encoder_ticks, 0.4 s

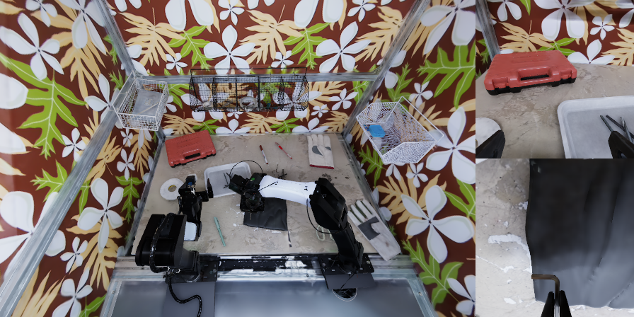R joints 57 125 98 -62 -1 66, 228 52 46, 1 2 -100, -18 -98 -2, 3. L joints -5 85 8 67 -6 -3, 345 290 125, 98 1 -18, 2 -100 3, 94. Camera -118 114 892, 61 -1 -79, -5 -100 -2
2695,3467,3168,1347,2035,2804,3,1997,3012,2139,2812,1977,2017,94

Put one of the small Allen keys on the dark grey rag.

2695,3460,3166,1345,2038,2804,0,1997,3012,2139,2812,1977,2017,94
